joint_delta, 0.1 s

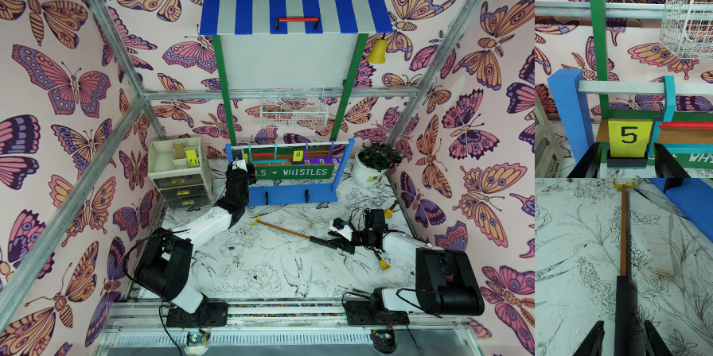R joints -2 81 28 -15 -50 -62, 251 -186 69, 28 76 -59, 94 -34 1, 30. L joints -28 91 57 29 -29 -5, 466 158 286, 100 4 -9, 4 -100 4, 41. Camera -115 62 903, 63 0 -78, -1 -100 -1

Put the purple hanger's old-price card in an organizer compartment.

L439486505450417481501
